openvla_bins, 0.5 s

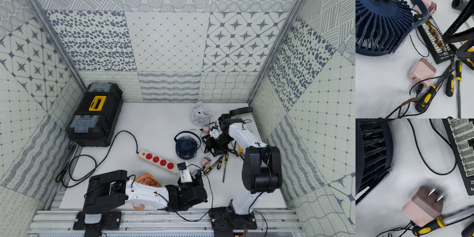R 174 180 868, -36 62 70, 93 23 27, 53. L 83 269 797, 35 -35 87, 85 -28 -45, 50. Camera 884, 0 -62 -78

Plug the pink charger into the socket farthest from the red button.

128 128 128 130 127 128 152 129 129 129 128 128 128 147
